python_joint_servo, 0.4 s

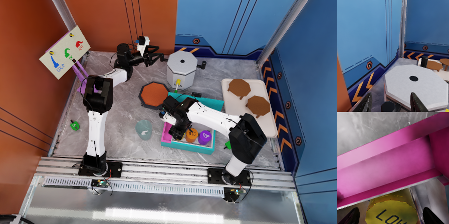R joints 51 99 70 -60 -1 -11, 196 -62 73, 2 3 -100, 88 -47 1, 76. L joints -9 137 99 45 57 -7, 575 72 220, 41 -91 6, -91 -41 1, 49. Camera -141 -9 913, 46 1 -89, 6 -100 2
right.servo_j([0.887, 1.733, 1.228, -1.045, -0.009, -0.189])
right.gripper.move(0.076)
left.servo_j([-0.158, 2.389, 1.725, 0.781, 0.991, -0.121])
left.gripper.move(0.049)

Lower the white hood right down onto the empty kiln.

right.servo_j([0.885, 1.645, 1.384, -1.207, 0.021, -0.149])
right.gripper.move(0.077)
left.gripper.move(0.050)
